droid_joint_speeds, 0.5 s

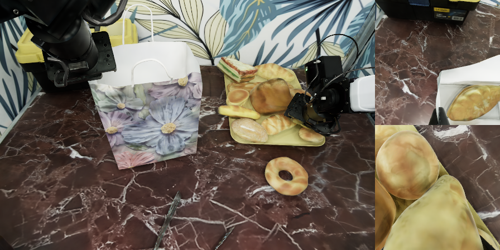R joints 5 101 54 -8 18 35, 421 -314 51, 56 -25 -79, -53 -84 -11, 70. L joints -31 81 84 -65 -29 -45, 324 209 253, 58 22 -79, 36 -93 1, 2. Camera -36 11 511, 67 2 -74, 4 -100 1

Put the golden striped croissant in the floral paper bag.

[0.01, -0.30, -0.13, 0.02, 0.00, 0.00, 0.28, 0.00, 0.00, 0.00, 0.00, 0.00, 0.00, 1.00]
